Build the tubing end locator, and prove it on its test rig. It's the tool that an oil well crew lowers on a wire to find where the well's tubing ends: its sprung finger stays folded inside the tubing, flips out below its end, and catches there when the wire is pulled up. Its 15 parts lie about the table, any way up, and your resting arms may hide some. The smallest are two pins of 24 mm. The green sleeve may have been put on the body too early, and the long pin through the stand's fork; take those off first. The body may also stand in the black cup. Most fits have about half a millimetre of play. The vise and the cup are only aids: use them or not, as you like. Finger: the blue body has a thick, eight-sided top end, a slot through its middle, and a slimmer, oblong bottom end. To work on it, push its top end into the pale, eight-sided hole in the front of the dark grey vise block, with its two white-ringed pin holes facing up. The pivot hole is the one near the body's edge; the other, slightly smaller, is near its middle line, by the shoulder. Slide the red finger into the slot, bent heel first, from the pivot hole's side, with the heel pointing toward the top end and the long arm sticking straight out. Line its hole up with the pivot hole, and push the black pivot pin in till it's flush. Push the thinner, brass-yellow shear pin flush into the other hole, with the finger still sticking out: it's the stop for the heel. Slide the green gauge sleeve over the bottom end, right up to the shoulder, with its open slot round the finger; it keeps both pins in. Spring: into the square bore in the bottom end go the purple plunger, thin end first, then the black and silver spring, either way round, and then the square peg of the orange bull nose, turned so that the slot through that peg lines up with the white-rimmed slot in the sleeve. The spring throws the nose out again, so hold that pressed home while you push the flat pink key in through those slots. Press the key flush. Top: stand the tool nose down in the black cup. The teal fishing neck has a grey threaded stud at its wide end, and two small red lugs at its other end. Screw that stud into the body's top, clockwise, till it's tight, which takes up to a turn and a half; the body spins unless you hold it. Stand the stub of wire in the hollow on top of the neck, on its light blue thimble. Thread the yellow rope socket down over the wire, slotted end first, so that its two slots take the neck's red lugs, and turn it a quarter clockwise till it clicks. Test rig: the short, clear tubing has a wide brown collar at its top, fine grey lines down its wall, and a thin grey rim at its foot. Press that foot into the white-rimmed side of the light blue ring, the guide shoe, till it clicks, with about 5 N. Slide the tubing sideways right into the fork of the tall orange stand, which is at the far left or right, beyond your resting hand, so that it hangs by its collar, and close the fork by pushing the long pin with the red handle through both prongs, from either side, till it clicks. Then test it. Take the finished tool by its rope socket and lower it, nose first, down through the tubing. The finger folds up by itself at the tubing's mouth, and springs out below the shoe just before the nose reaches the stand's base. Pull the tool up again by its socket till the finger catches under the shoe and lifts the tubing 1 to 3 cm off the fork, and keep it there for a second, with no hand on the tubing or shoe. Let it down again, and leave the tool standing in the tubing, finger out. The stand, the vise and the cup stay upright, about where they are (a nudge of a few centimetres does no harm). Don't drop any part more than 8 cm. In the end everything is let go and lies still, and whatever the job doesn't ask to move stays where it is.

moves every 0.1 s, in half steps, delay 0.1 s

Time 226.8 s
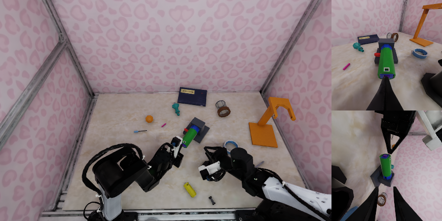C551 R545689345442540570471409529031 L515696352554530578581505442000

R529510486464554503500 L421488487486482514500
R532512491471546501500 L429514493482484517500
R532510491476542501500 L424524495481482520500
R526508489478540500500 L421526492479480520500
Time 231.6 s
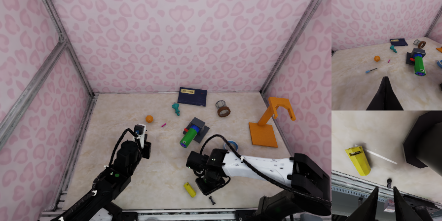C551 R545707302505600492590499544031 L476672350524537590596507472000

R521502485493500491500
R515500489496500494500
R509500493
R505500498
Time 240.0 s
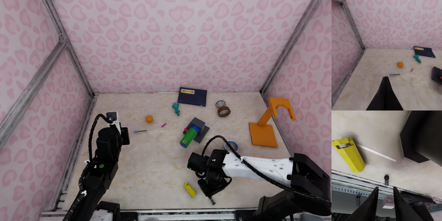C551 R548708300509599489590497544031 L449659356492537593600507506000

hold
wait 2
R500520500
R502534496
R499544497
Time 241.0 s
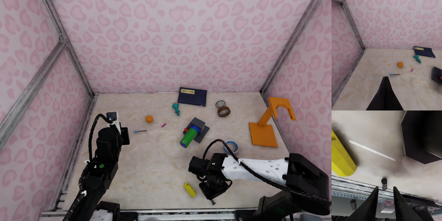C551 R550713298510599488590496544031 L449659356492537593600507506000

R490526504
R490524504
R490524503
R492526503
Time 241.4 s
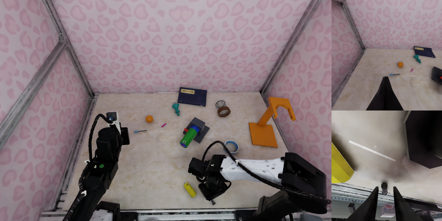C551 R550716298510599488590496544031 L449659356492537593600507506000

R492528503
R492522503
R492518503
R492512503
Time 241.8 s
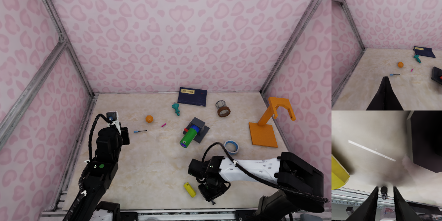C551 R550718298510599488589496545031 L449659356492537593600507506000

R492512503
R495512502
R495510502
R495508502
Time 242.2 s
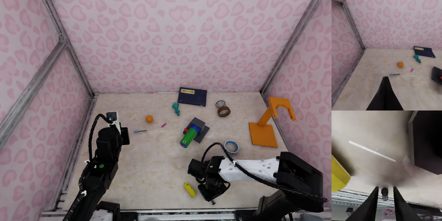C551 R549719298510599489589496545031 L449659356492537593600507506000

R497504501
R497504501
R497504501
R497504501
R497504501
R497504501
R497504501
R497504501
R497504501
R497504501
R497504501500500500469
R497504501500500500469
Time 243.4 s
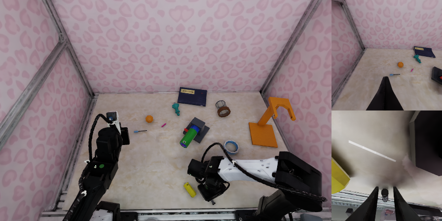C551 R549719298510599488589496545022 L449659356492537593600507506000

R497504501500500500487
R497504501500500500488
R497504501500500500488
R497504501500500500488
R497504501
R497504501
R497504501
R497504501
R497504501
R497504501
R497504501
R497504501
R497504501
R497504501
R497504501
R497504501
R497504501
R497480503500498500490 L520524499490508492500
R493456506500494500490 L539550501482516482500
R488454513500484500490 L554572500472522473500
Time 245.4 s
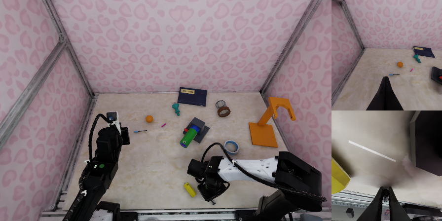C551 R549719298510599488589496545012 L450660357493538592600505505000

R485458520501476498490 L562586497467526469500
R497472514501478498490 L548570494473520476500
R499480519500468494490 L549572490474522474500
R498482527500458494490 L555580488470524473500
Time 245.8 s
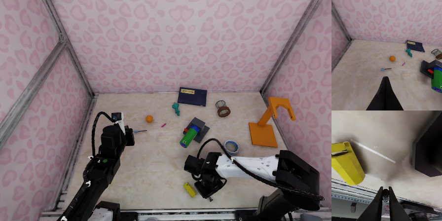C551 R546715300509599489586498552012 L456668358507548588600493495000

R496482526502464494490 L544574488472520478500
R494480532504460495490 L549580485471520475500
R495478535504454495490 L554582485472522473500
R495478533502462494490 L543574485476518479500
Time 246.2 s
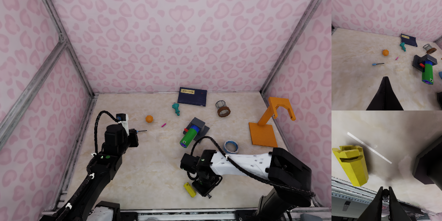C551 R544714304512599491575497566012 L462676359521555581597481488000

R493478534502458494490 L546578482473520476500
R494478536503452493490 L552576484473524472500
R499480530502462494490 L543564485477520478500
R497480533502458494490 L546572482476520475500
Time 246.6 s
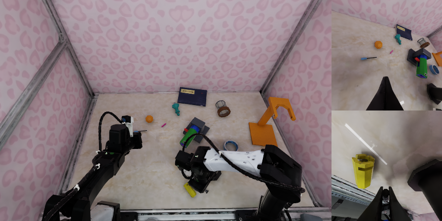C551 R540713308514599494561496579012 L468685359534562571593469482000

R496478535503452493490 L552570482475522472500
R495478533502462494490 L542562482479518478500
R495478535502458494490 L548570478474522474500
R496476535503454493490 L553566481475524471500
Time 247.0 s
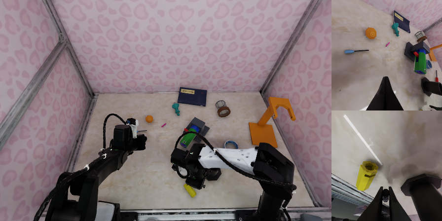C551 R537713312515599497545496589012 L474694360546565561588457479000

R500478532503462493490 L544558481477520476500
R496478535503458493490 L547560480476522475500
R496476537501452492490 L554550485477524471500
R498478532503462493490 L544540488482520475500
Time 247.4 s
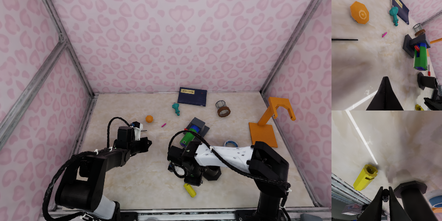C551 R535712316516599500527495596012 L479704359558565548580445478000

R496476535503458493490 L532522485488514482500
R498476538501452492490 L520496487496508488500
R490474546503444493490 L514494486499506493500
R489474547503442493490 L510500485496506494500
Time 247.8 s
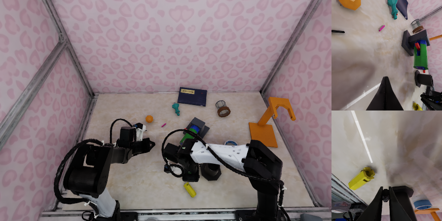C551 R531711321516599504507495600012 L482707360565563543575439477000

R490474546504440491490 L509504484495506496500
R489474547502438490490 L506504485494504498500
R489474547502438490490 L503506486494502498500
R491474548502438490490 L500506489
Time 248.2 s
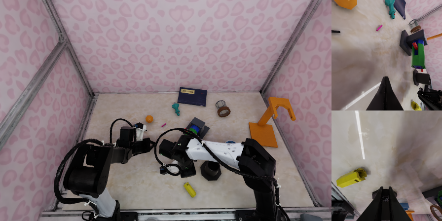C551 R527710326515599509482494598012 L483707359567562542574437475000

R491474548504438491490 L500508489
R489474547504438491490 L499508491
R489474549504438491490 L497508490
R485474552504438491490 L497508490
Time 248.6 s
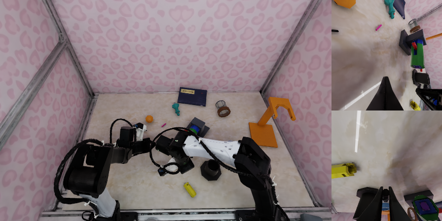C551 R523708333512598514452494588012 L483707359567561541573436476000

R483474553504438491490 L499506493
R481474553506440491490 L500504496
R490476541506454491490
R491480537505470493490
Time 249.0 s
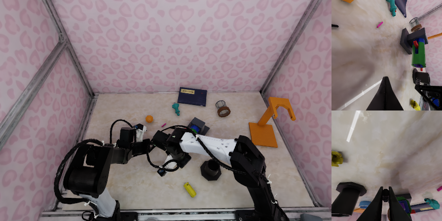C551 R518707340509598517430494571012 L483708358567562540573436477000

R491484537504484495490
R491486537504492495490
R498486532503494493490
R504484523503496493490
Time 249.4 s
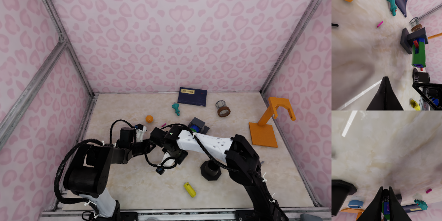C551 R514708344508598518424494565012 L483708358567562540573436477000

R513482522503498493490
R521480524502500494490
R524480527504502495490
R524480527504504495490
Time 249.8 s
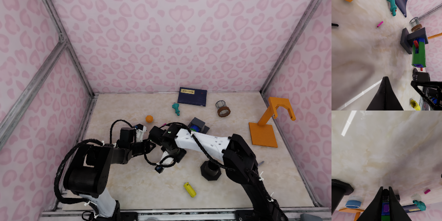C551 R513708346508598518424494565012 L483708358567562540573436477000

R518480520504502495490
R516480515504500495490
R514480512504500495490
R514482512504500495490
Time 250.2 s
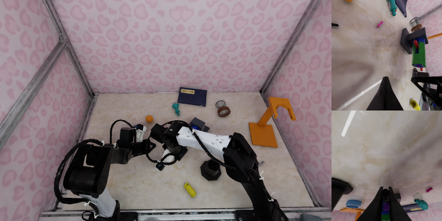C551 R515708348508598518425494566012 L483708358567562540573436477000

R514482512504500495490
R514482512502498494490
R511482509
R509486506
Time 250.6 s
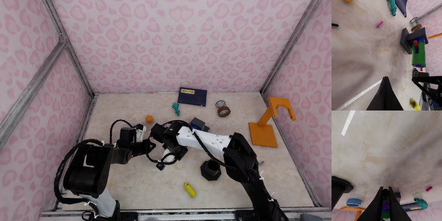C551 R515707349509598519425494566012 L483708358567562540573436477000

R507494503
R504496500
hold
hold
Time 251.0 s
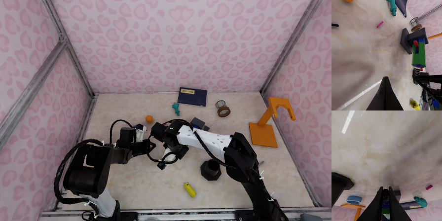C551 R516706349511598519424496565012 L483708358567562540573436477000

R497498501
R497498501
R497498501
R497498501
hold
R497498501
R497498501
R497498501505502498490
R498498504507502494490
R502498505508502490490
R506502502510502487490
R510512497509504482490
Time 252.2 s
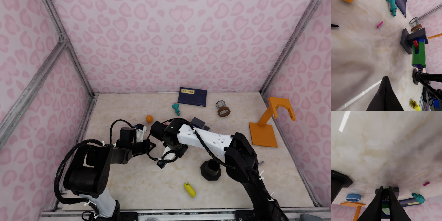C551 R516704351511597522424494565012 L483708358567562540573436477000

R509516493508504481490
R507516494504504484490
R509514495503504488490
R509512495501502492490
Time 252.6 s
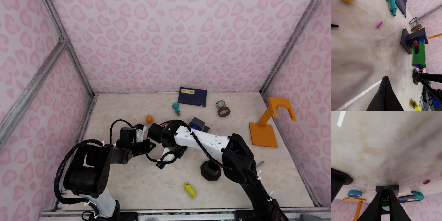C551 R516704352516595526424495565012 L483708358567562540573436477000

R507512492501502492490
R506514491499502493490
R506514491499502493490
R505512493
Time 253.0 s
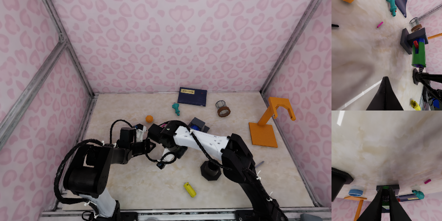C551 R517704352518595527424496565012 L483708358567562540573436477000

R502506496
R500500500
hold
hold
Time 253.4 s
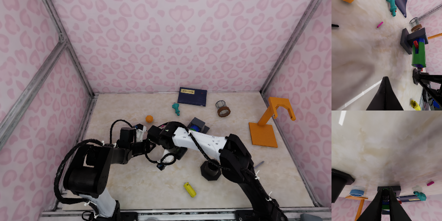C551 R518705351521594526425498566012 L483708358567562540573436477000

R503500503
R505502504
R506502507500502500490
R509504510
R511502511
R510502513500504500490
R510504513
R510504513
R508504512
R506506513
R505508515500504500490
R504508517
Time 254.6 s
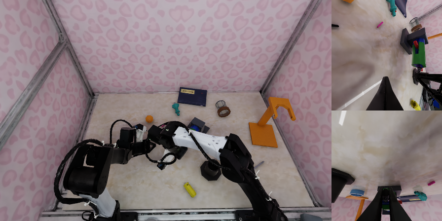C551 R518706351521594526425498566013 L483708358567562540573436477000

R506506517
R505500515499502502490
R504496510497498503490
R506494511495496502490
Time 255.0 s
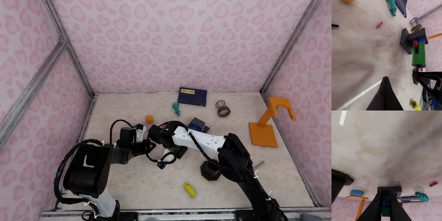C551 R518707352522594526426499567013 L483708358567562540573436477000

R507494509495496502490
R507496509
R507496509
R505496509
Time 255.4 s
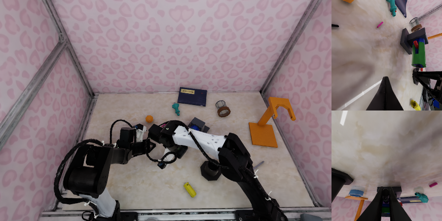C551 R519707352521594525425500566013 L483708358567562540573436477000

R505496509
R505496509
R505496509
R502498505
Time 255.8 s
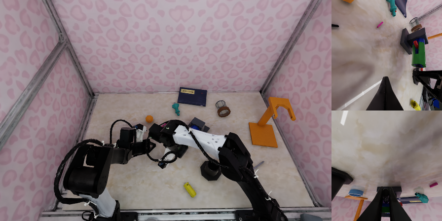C551 R519706353522595524425500566013 L483708358567562540573436477000

R500498504
hold
hold
hold
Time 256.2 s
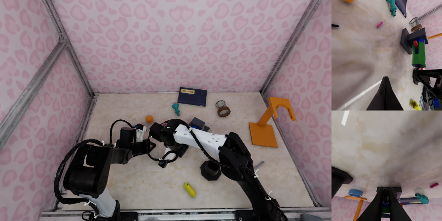C551 R519707353521595523425501566013 L483708358567562540573436477000

R499496502
R499496502
R499496502
R499496502
R499496502
R499496502
R500494500
R498492499
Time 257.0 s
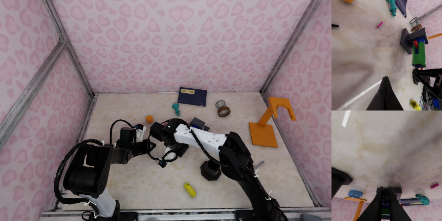C551 R519707353520595522425501566013 L483708358567562540573436477000

R499490497
R499488497
R500486500
R502484501
R502484501
R502484501
R502484501
R502484501
R502484501
R503486499
